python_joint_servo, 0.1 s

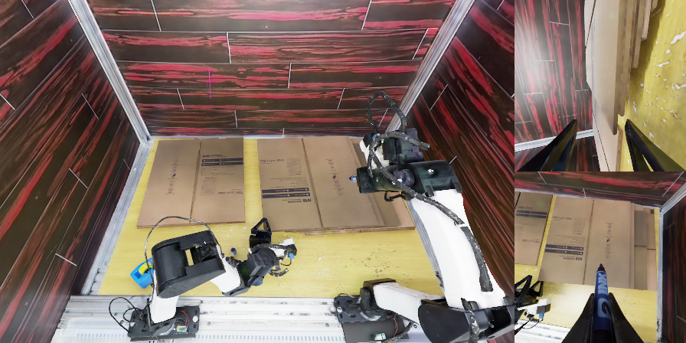R joints 3 68 83 -70 0 -1, 278 -282 295, 57 4 -82, 8 -100 1, 18. L joints -71 111 31 57 -54 68, 252 -6 70, 94 -25 -24, -25 0 -97, 64. Camera -120 35 874, 61 -3 -79, -6 -100 -1
right.servo_j([0.054, 1.180, 1.456, -1.224, -0.006, -0.022])
right.gripper.move(0.018)
left.servo_j([-1.239, 1.940, 0.549, 0.992, -0.945, 1.180])
left.gripper.move(0.064)

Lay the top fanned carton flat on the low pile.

right.gripper.move(0.000)
left.servo_j([-1.193, 1.988, 0.590, 1.005, -0.905, 1.211])
left.gripper.move(0.065)
